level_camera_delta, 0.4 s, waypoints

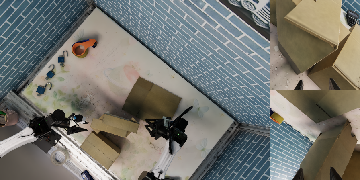R 68 1228 -86, -76 54 37, -2 55 -84, 35. L -270 1228 -105, 84 50 -21, 1 -41 -91, 36. Camera 1355, 0 100 8, 100 0 0

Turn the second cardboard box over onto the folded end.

R496494500503500498501 L508496502500500500499
